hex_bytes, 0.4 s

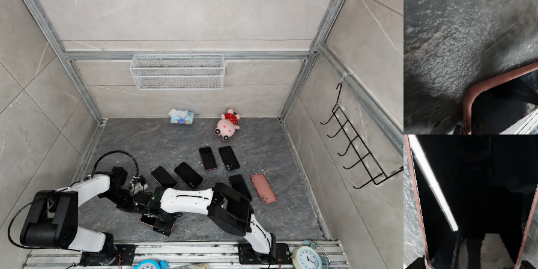R -133 860 231, 1 100 -1, 31 0 95, 72. L -267 866 279, 51 84 -19, 80 -54 -26, 10. Camera 888, 0 77 64, 100 0 0

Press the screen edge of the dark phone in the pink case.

7E17FC8488037C27F1377800800800800800800E73
